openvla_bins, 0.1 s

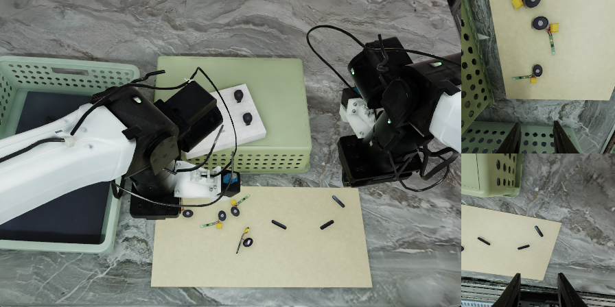R 199 38 656, -6 44 89, 98 -14 13, 39. L -105 72 662, -4 41 91, 1 91 -41, 33. Camera 712, 6 -44 -90

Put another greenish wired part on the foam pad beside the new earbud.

128 128 128 128 128 128 108 130 130 131 126 130 133 94
